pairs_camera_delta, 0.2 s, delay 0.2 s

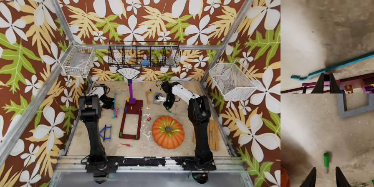R 232 114 966, 8 66 75, 50 -67 54, 33. L -231 129 994, 32 64 70, 41 -76 50, 10. Camera 881, 0 -63 -78

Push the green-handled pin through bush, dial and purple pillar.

R: position x=-2 y=+0 z=-1 rotation rx=+0.0 ry=-0.2 rz=-0.3 grip=-1 | L: position x=+0 y=-17 z=-12 rotation rx=+1.6 ry=-0.1 rz=+0.0 grip=-10
